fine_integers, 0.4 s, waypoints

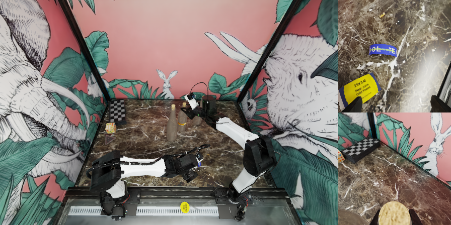R 448 -42 240, 60 71 -37, 76 -65 -2, 29. L 128 -71 92, 29 -52 -80, -88 -48 -1, 82. Camera -130 60 881, 64 -1 -77, 0 -100 2
44785,-4157,23961,-20630,-9302,-13897,2950,12758,-7135,9231,23362,-13837,7826,8176

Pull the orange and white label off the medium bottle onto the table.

38544,-11266,29415,-23007,-5981,-15720,0,19736,-8698,13992,21317,-9847,13316,8188
